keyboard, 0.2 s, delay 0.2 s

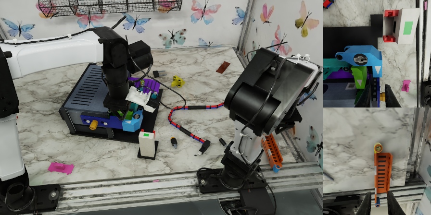R 351 597 463, 6 100 1, 100 -6 0, 26. L -123 530 481, -1 100 1, -17 0 -98, 23. Camera 685, -1 72 69, 100 1 0

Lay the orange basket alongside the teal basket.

R> x1 L> x1
